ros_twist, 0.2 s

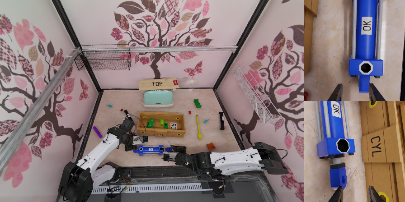R 127 -57 88, 64 46 -62, 73 -13 67, 36. L 158 171 84, 4 -39 -92, -100 -3 -3, 35. Camera -128 71 888, 64 -1 -77, -2 -100 -1

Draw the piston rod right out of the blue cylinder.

right_twist: {linear: {x: -0.028, y: -0.012, z: -0.045}, angular: {x: -0.06, y: -0.12, z: 0.18}}
right_gripper: {position: 0.036}
left_twist: {linear: {x: 0.000, y: 0.002, z: -0.002}, angular: {x: 0.00, y: 0.00, z: 0.00}}
left_gripper: {position: 0.036}
